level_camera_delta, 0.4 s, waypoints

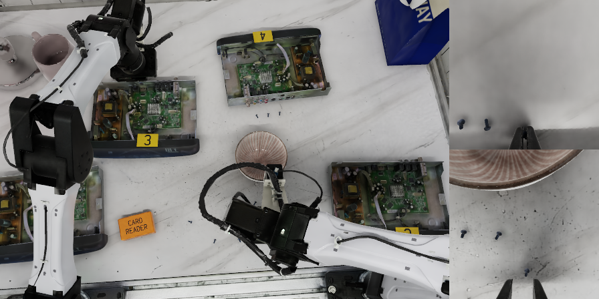R 91 794 113, -1 96 29, 100 1 0, 18. L -202 818 468, 4 98 21, 100 -5 2, 4. Camera 833, 0 95 32, 100 0 0

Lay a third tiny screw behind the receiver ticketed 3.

R506508501502501497501 L499495507504500500496
